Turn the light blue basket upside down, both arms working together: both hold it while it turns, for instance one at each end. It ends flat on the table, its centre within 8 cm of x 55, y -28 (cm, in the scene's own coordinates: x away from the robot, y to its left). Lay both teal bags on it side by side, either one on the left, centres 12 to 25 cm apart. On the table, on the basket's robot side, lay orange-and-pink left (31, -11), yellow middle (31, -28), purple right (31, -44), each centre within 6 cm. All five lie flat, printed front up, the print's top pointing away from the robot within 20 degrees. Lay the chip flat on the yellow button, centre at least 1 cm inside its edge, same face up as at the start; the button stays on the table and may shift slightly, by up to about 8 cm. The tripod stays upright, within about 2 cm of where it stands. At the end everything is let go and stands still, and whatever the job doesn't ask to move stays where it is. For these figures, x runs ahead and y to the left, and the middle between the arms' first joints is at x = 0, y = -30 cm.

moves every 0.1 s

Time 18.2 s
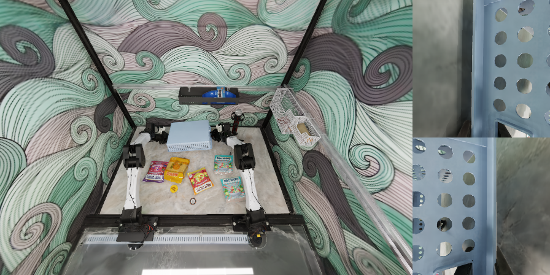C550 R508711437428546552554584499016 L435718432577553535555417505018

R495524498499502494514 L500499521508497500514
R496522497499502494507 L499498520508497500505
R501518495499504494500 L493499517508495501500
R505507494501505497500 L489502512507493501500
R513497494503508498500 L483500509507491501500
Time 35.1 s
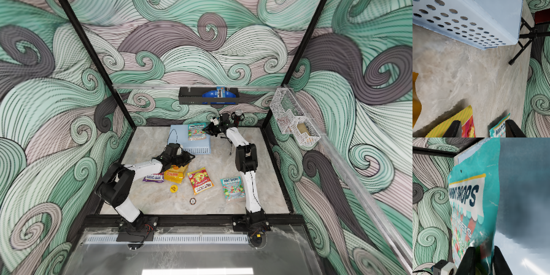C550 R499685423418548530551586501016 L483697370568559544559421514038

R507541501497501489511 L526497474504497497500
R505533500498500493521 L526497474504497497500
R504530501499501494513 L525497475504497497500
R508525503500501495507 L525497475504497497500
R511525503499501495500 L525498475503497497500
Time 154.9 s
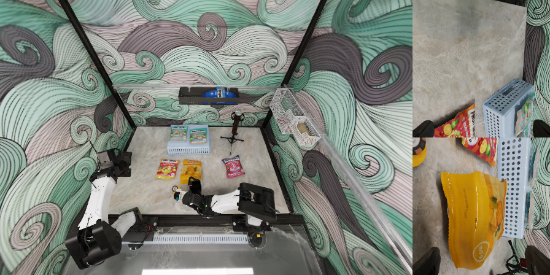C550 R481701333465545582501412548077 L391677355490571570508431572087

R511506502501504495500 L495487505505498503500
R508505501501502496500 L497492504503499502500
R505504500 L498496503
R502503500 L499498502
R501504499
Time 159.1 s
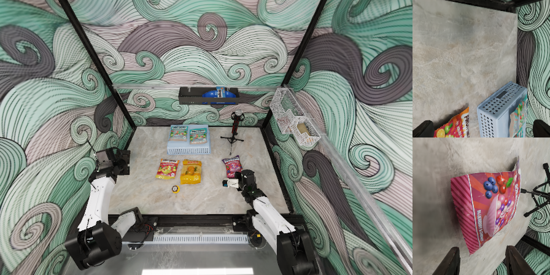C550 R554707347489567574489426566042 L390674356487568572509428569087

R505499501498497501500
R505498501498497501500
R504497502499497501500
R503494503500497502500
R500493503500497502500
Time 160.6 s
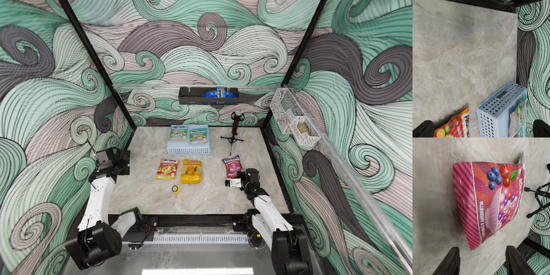C550 R557708347486569571487427567042 L390674356487568572509428569087

hold
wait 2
R500510502
R499521504
R499525505
R499527503
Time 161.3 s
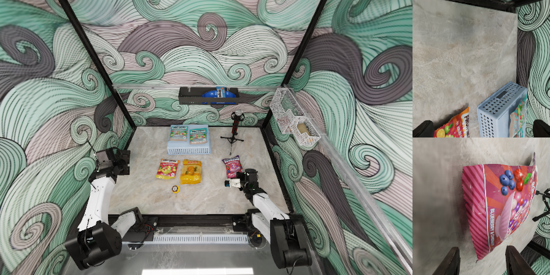C550 R557712348486570570487429569042 L390674356487568572509428569087

R499516506503501500500
R499508510505501500500
R499508510504502500500
R498510509503502500500
R497507514
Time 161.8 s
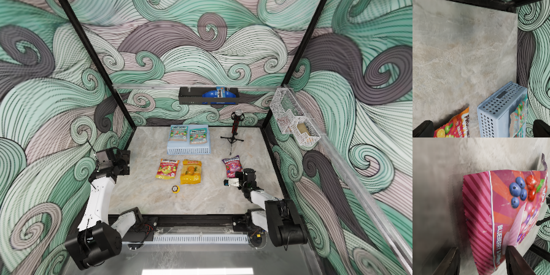C550 R556717352486569571487428568042 L390674356487568572509428569087

R496506517
R497506515
R498507512
R499507505498502500460
R500507500498502500460
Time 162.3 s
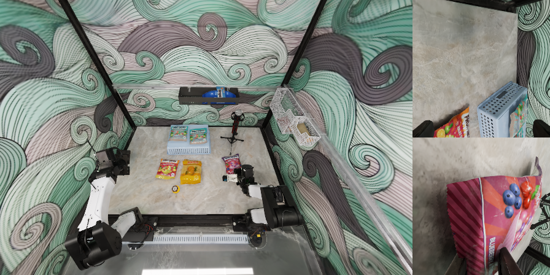C550 R555717359485567573487426566027 L390674356487568572509428569087

R500507496498501500474
R500508495497501499475
R500508495497501499475
R501501490496502499479
R502493486497502500480
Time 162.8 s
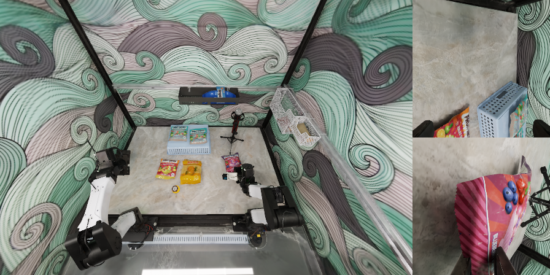C550 R554712362485561577488421560018 L390674356487568572509428569087

R502484485499501500481
R502486482497501500486
R503493479494501500490
R502486484497501500491
R501476491501501501491
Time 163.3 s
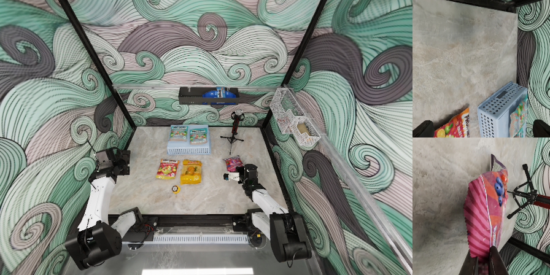C550 R555702357485559579489419558011 L390674356487568572509428569087

R501467497505501501491
R500473501506501501491
R500484502504501501491
R500494502
R500495503
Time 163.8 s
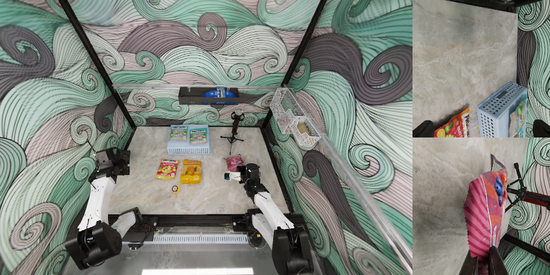C550 R555697355485558580489419557011 L390674356487568572509428569087

R500492505503501501491
R500490506504501501491
R500490506504501501491
R500491506504501501491
R500493505504501501491
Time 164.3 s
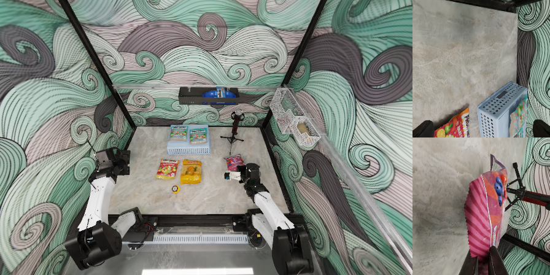C550 R555696356485557581490418556011 L390674356487568572509428569087

R500494504503501500491
R500496502
hold
hold
hold
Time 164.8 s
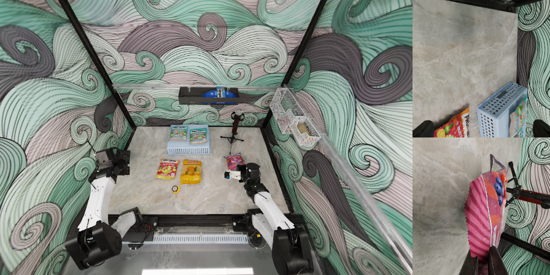C550 R555695357485555582490417555011 L390674356487568572509428569087

hold
hold
hold
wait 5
R489502497502502500491
R477503493503504500491
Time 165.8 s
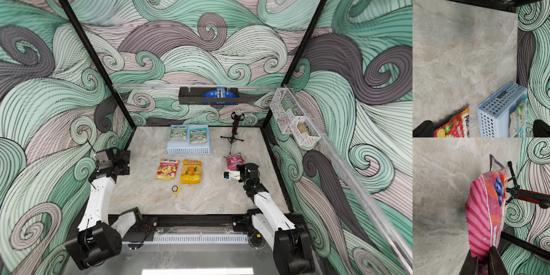C550 R552694357485554583489416553010 L390674356487568572509428569087

R470505490504506501491
R475511488504510501491
R482515489503514501491
R484514490504516500491
R485512491504517500491
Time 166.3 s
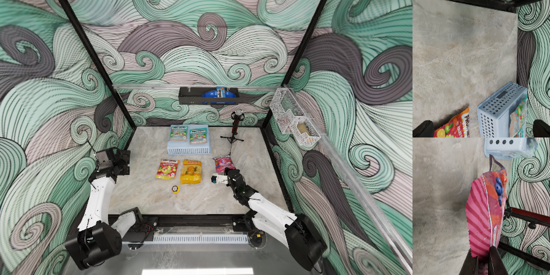C550 R534695352484550585490413549010 L390674356487568572509428569087

R486510492506517500491
R487508493507518501491
R486504495508518501491
R495510498504516502491
R505519500498514502491
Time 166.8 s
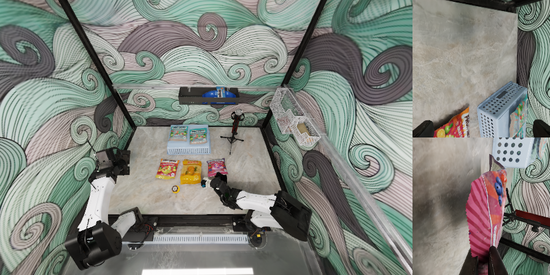C550 R523700347491548587494412548010 L390674356487568572509428569087

R513533498492511501491
R514543495487508498491
R512534496490506498491
R511531493491503497514
R514534487491501495513
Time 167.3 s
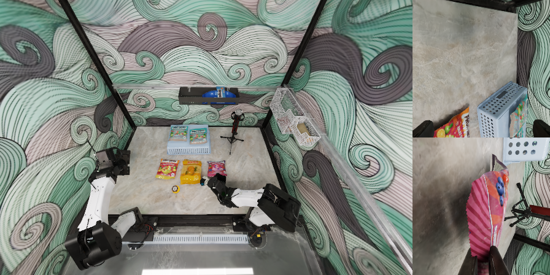C550 R523706348496551586504414552012 L390674356487568572509428569087

R515535486491500493525
R515530487493501493515
R514524485495501494508
R513520481496501495500
R515518475496501494500
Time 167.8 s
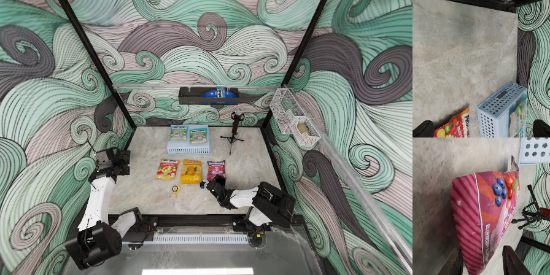C550 R522712345494555583503417556037 L390674356487568572509428569087

R518516473496502493500
R521510475497503492500
R525508477496504491500
R528498481496504490500
R528488484496504488500
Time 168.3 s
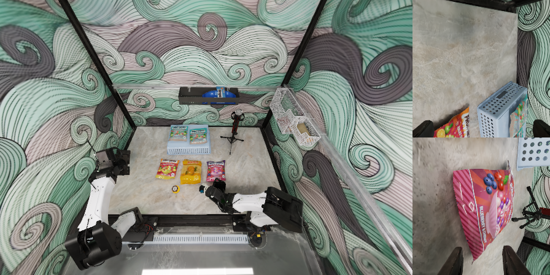C550 R521708338491555583506417555037 L390674356487568572509428569087

R537484493495505488507
R546487500494506487507
R557496504492507485518
R558502503490504484515
R552503502489501485520
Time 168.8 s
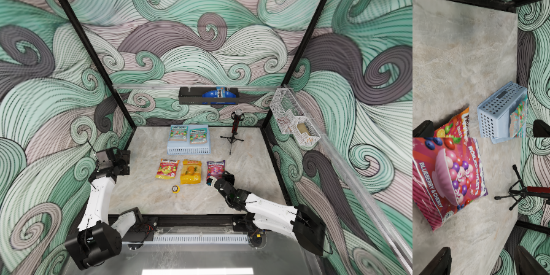C550 R534695342499553585513416553060 L390674356487568572509428569087

R548503502488499486513
R543503502488497487517
R540502502487496489511
R537502501487495490516
R535501501487495492511
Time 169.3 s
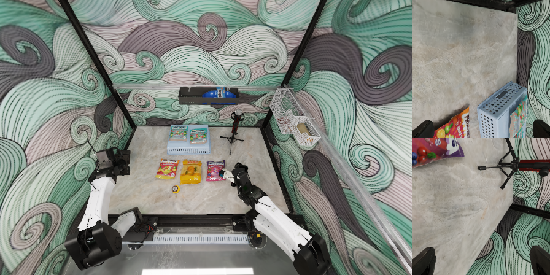C550 R551688348508555583514417554085 L390674356487568572509428569087

R532502501487494493506
R531502502487494494500
R529501502487494495500
R528501503487494496500
R527502503487494498500
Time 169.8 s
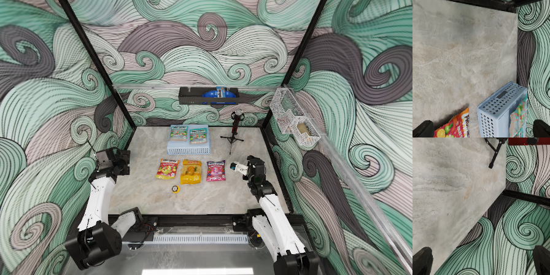C550 R569677353515556581513417555090 L390674356487568572509428569087

R526504503487494499500
R523505502487494500500
R518506501488493500500
R513509500489494501500
R505515496489494502500
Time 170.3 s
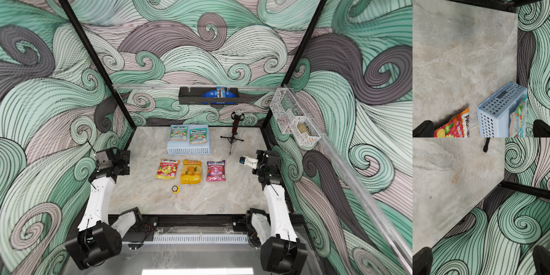C550 R580672358516560579512420558090 L390674356487568572509428569087

R503514495490495502500
R504515495490496502500
R506515495490497502500
R505516495490498503500
R504516494490497503500
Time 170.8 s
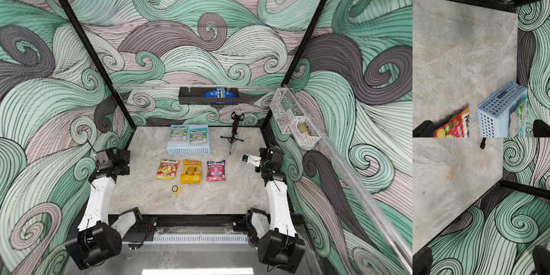C550 R584669359515560578510420560090 L390674356487568572509428569087

R504516494490498503500
R504516494490498503500
R503517494491498503500
R501519492491498503500
R499520491491498503500
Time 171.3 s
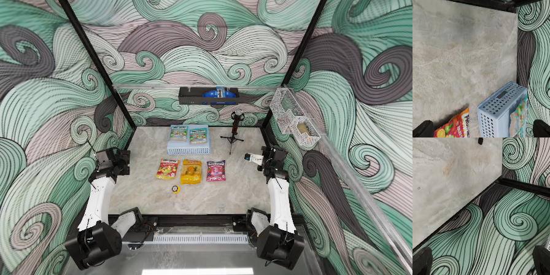C550 R587668360516561578510421560090 L390674356487568572509428569087

R497520492491497503500
R497520492491498503500
R497520492491498503500
R497521492491498503500
R498518492492499503500
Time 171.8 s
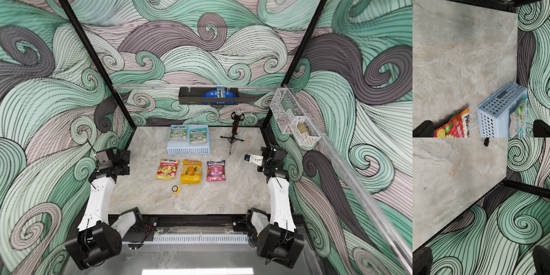C550 R586670359514564575510423563090 L390674356487568572509428569087

R498513494495499502500
R498508496497499502500
R499506498
R499504498
R499504499
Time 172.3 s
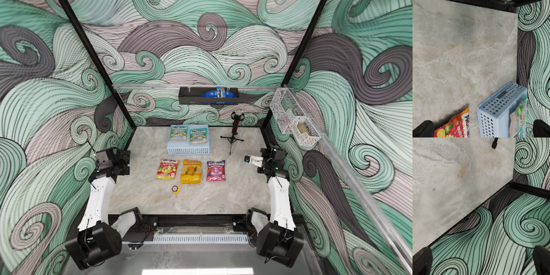C550 R586672358512567573511426566090 L390674356487568572509428569087

R500503499
R500503499
hold
hold
hold
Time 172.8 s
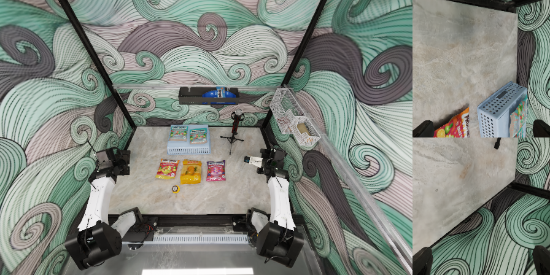C550 R586673358512568573511426567090 L390674356487568572509428569087

hold
hold
hold
hold
hold
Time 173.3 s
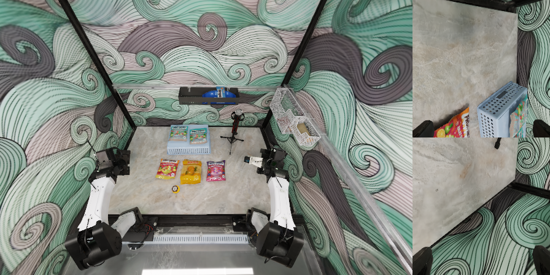C550 R586673358512568573512426567090 L390674356487568572509428569087

hold
R500498501
hold
hold
hold
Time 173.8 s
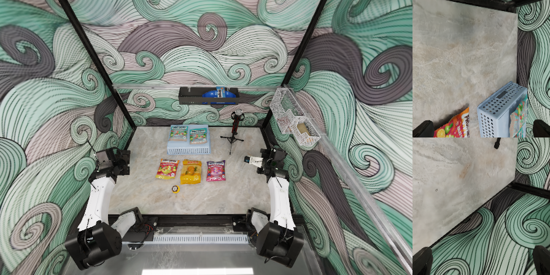C550 R586673358512568573511426567090 L390674356487568572509428569087

done
